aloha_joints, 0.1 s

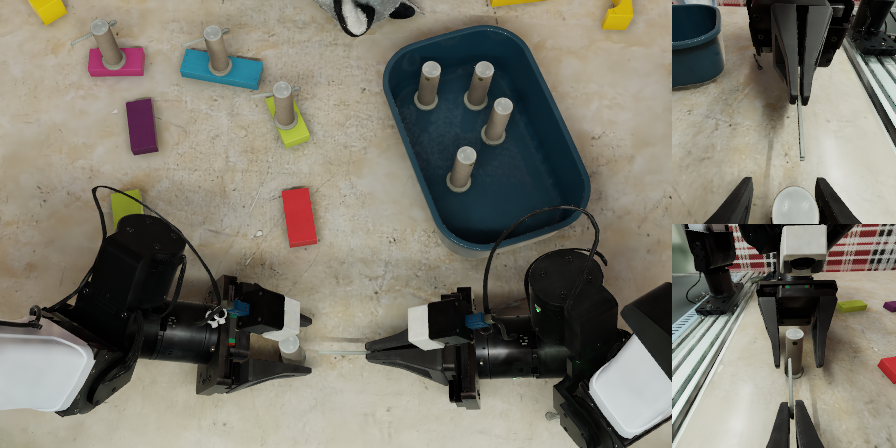R joints 30 106 11 71 -57 -21, 175 -39 59, 1 98 -21, 100 -1 -1, 3. L joints -30 95 20 31 51 38, 186 41 37, -2 -90 -44, -100 1 1, 43. Camera -2 0 853, 36 0 -93, 0 -100 0
[-0.528, 1.665, 0.342, 0.537, 0.898, 0.663, 0.47, 0.523, 1.856, 0.186, 1.241, -0.999, -0.371, 0.03]

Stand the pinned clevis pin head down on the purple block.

[-0.522, 1.668, 0.324, 0.560, 0.913, 0.671, 0.48, 0.543, 1.858, 0.196, 1.263, -0.963, -0.346, 0.00]
